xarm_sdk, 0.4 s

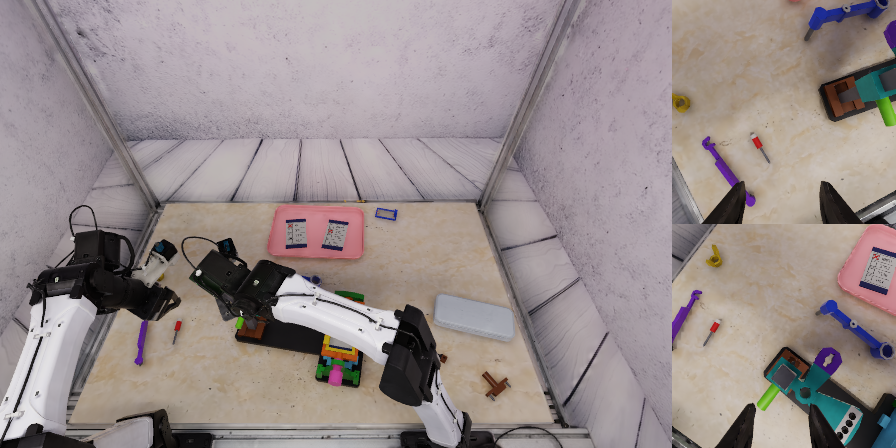R 261 139 223, 52 33 -79, 47 -88 -5, 34. L 257 304 216, 43 -21 -88, -48 -88 -2, 48. Camera -133 -67 892, 66 0 -75, 0 -100 0
right.set_servo_cartesian([260.8, 139.2, 222.9, -176.2, -37.8, 25.8])
right.set_gripper_position(325)
left.set_servo_cartesian([256.8, 303.5, 215.7, -178.4, -28.7, -29.7])
left.set_gripper_position(460)

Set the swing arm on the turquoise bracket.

right.set_servo_cartesian([320.6, 149.8, 218.7, -178.1, -35.9, 44.2])
right.set_gripper_position(336)
left.set_servo_cartesian([252.1, 322.4, 207.1, -180.2, -34.5, -15.6])
left.set_gripper_position(457)
